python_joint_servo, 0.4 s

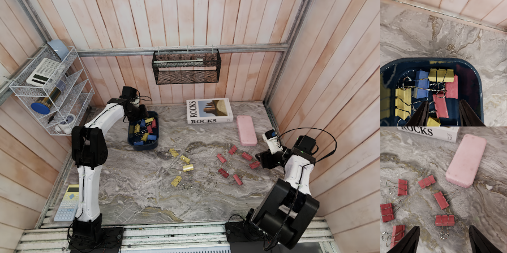R joints -40 72 46 -38 -38 -51, 280 -403 135, 66 25 -71, 34 -94 -2, 62. L joints -11 135 119 -42 7 -22, 574 174 95, 50 -22 -84, 7 -95 29, 37. Camera -142 -72 857, 64 -1 -77, -4 -100 -2
right.servo_j([-0.700, 1.252, 0.801, -0.659, -0.659, -0.889])
right.gripper.move(0.062)
left.servo_j([-0.184, 2.356, 2.083, -0.730, 0.127, -0.377])
left.gripper.move(0.037)

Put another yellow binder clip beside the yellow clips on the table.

left.servo_j([-0.154, 2.407, 2.063, -0.651, 0.197, -0.365])
